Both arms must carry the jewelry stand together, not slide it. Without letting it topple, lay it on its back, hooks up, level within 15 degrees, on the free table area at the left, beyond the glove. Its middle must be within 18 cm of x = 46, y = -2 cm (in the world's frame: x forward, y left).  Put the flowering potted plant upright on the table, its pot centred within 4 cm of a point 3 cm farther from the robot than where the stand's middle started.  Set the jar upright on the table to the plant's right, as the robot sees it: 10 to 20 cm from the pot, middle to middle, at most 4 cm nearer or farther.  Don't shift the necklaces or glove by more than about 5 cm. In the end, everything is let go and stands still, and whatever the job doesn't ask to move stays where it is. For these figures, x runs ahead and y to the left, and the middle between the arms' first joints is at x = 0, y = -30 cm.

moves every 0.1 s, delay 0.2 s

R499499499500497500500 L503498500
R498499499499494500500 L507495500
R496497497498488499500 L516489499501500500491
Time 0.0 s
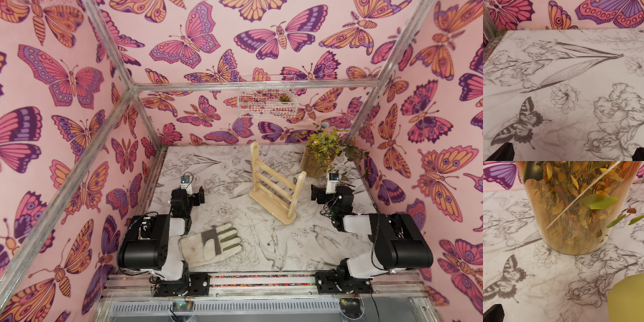C551 R592706378498542591600503501091 L437706376494540592600505505091

R494494495498482499500 L523481499503500499491
R489488493500477498495 L527473499505500499488
R485483493501473499495 L526469499506498498493
R481481490502470499493 L527468499506497498490
R479482487502468499500 L527466499507497498493
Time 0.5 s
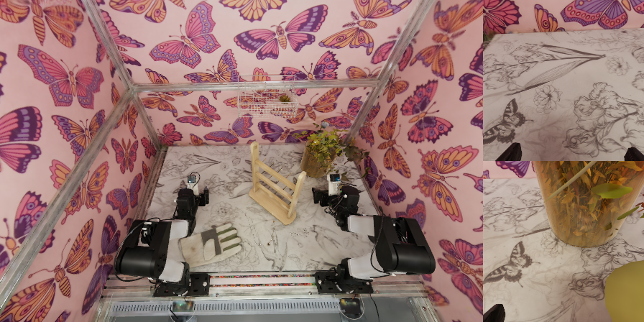C551 R591707376485546587599504515088 L446703375498539592600505500078

R478483483503468500493 L528465498508497498500
R476483480503468500495 L528464497508496498500
R480486484503475501500 L518471498506496498500
R480484484503476501495 L517469498507496498500
R481484483504477502495 L519468497508496498500
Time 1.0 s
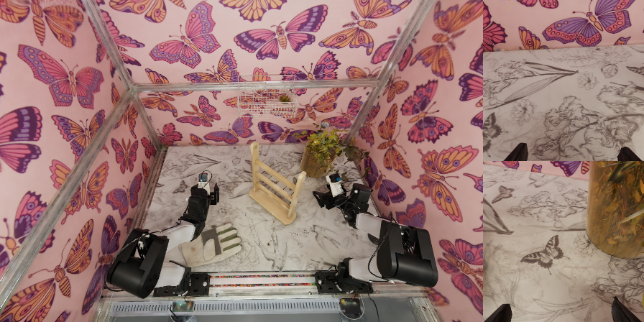C551 R587702371458546578589503546079 L461693373501533595600505497070

R484483484504479502500 L522468496508497498500
R484483483504479502500 L526463496509497497500
R482484482503479502500 L524461495509496496500
R481484481503479502500 L526459494510497496500
R481484480503479502500 L527458494510497496500
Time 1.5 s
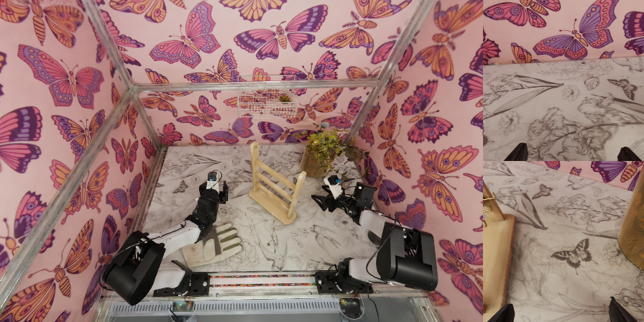C551 R581699366440544567576504565075 L471685371502526596600505496070

R482485478503480502500 L526459495509496496500
R482485478503480503500 L527458496509496496500
R486488482502485503500 L517469498506496496500
R486488482502485503500 L517473498504496497500
R485489480502485503500 L520474497504496498500
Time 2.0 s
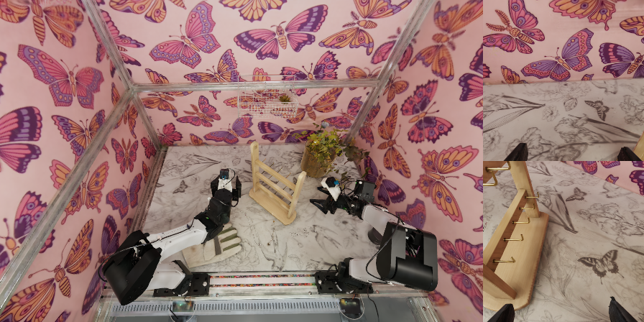C551 R576696360427543553559501581075 L485671369505515599600502494070

R483487479502483503500 L529469496504497498500
R486489482501486504500 L521475497504497498500
R485490481500486504500 L519476498503496499500
R483490478500485504500 L521476497502496500500
R482489477500484504500 L527472496503497500500
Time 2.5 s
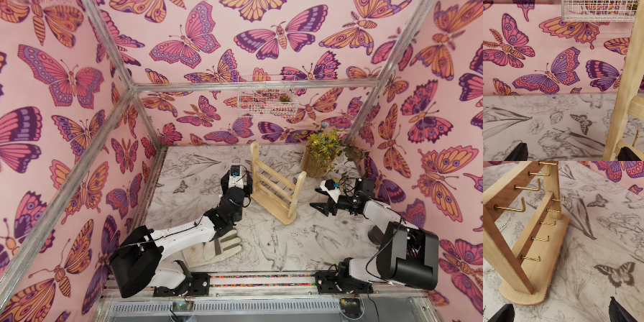C551 R573694356420542543547498588075 L495662367505510599600500495070

R484488481500486504500 L521475497502497500500
R486489481499487504500 L515481497502496501500
R487489482499489504500 L512485498501496502500
R487489483499490505500 L513486497501497502500
R488489485499491505500 L512487498
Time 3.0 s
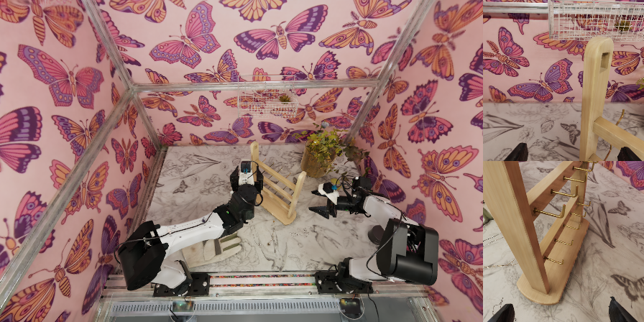C551 R569692351415543532533495594075 L505654366504506600600498496070

R489489487498492505500 L510488498
R491489489498493505500 L508490498
R491490490498494505500 L508491498
R491490490498495505500 L507491498
R491490490498495505500 L508491499
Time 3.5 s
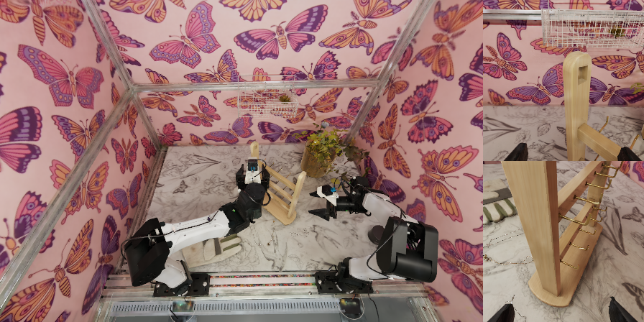C551 R567691348413543525525494597075 L509650366503505600600499498070

R492490491498496505500 L507492499
R494490493498497506500 L505494499
R494490494497498506500 L503495499
R494490495497498506500 L502496499
R495490496497498505500 L502496499
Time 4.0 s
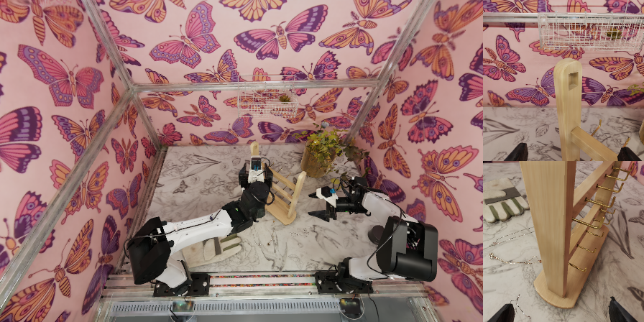C551 R566691346412543522521493598075 L511649365502505600600499498070

R495490496497498505500 L502496499
R495491496497499505500 L502496499
R495492496497499505500 L502496499
R495492496497499505500 L502496499
R495492495497499505500 L502496499
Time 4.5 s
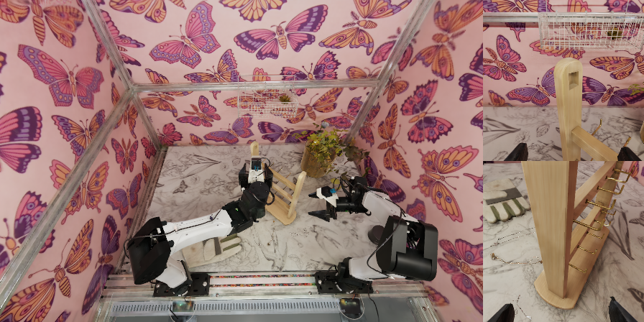C551 R566690346412543521520493598075 L511649365502505600600499498070

R495492496497499505500 L501497500
R495492496497499505500
R495492496497499505500
R495492496497499505500
R495492496497499505500
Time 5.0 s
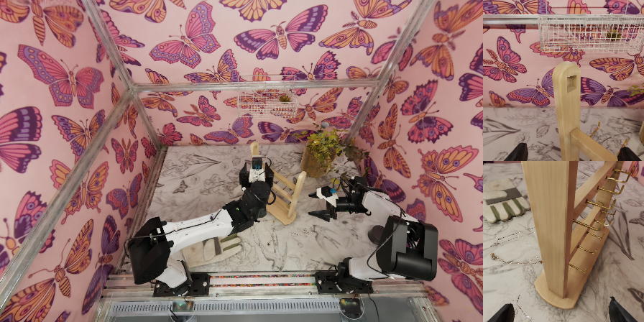C551 R566690346412543521520493598075 L512647365501505600600500499070

R495493496497499505500
R496494497498499504500
R498497498
R499498499
hold
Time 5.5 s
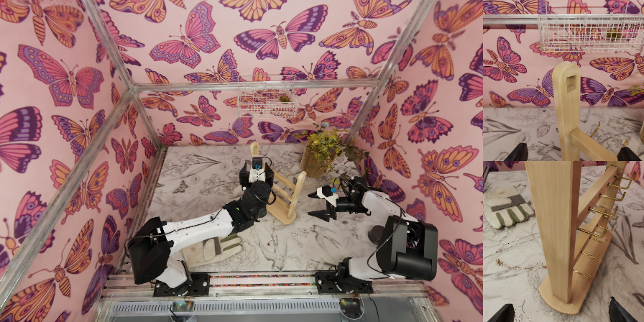C551 R565689345411540520520496598075 L512647365501505600600500499070

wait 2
R496501500 L499500504
R493503500500500502500 L499501509
R487506501502500507500 L498501516
R483509500502501512500 L497501522501501500500
R483508501503502515500 L497500523
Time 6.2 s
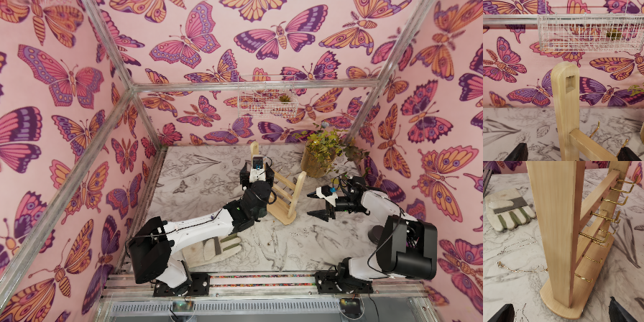C551 R563689345410538519519496598075 L512648366501505600600500499070

R485503504505502516500 L499499520501503499500
R489498508506502514500 L502496515502503498500
R491494508507502512500 L502495513502503497500
R489494508507501508500 L501495515502502497500
R486495508506501505500 L501496518502502497500
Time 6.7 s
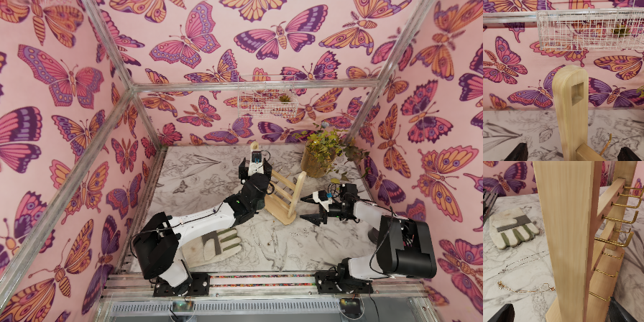C551 R557693344405523520520501598075 L511649373501506600600502499070

R484494509506501503500 L501496520502502498500
R486494510505502502500 L501496518502502498500
R489494511505503500500 L501496516502502498500
R491496511505504499500 L501495513502502497500
R493499510504504498500 L501495512502502497500
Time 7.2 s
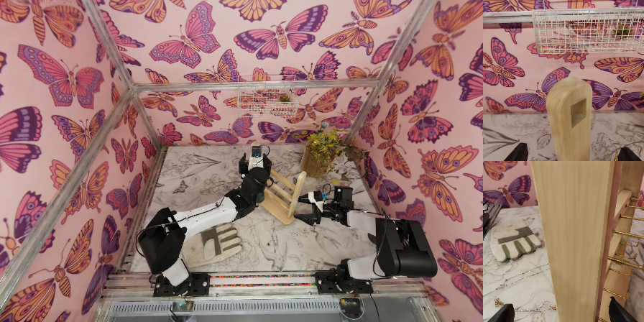C551 R551693344403516518518501598075 L511650379501506600600503499070

R494503508503505498500 L501495512502501497500
R494505508502505498500 L500495512502501497500
R494506508502505498500 L500495512501501497500
R497504508502505498500 L499496508501501497500
R500503507502505498500 L499496506501501498500
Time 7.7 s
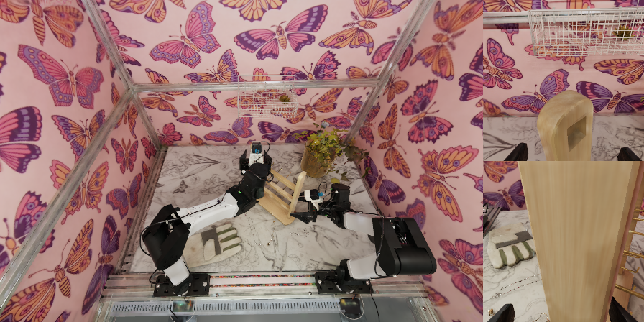C551 R547692346403515517517499598075 L512650383501506600600502498070

R501502506502505498460 L499499503501501498460
R501503505502505498460 L499499503501501498460
R502503505502505498460 L499499503501501498460
R501504503501504499465 L499499503501501498468
R501504502501503499467 L499499503501501499468
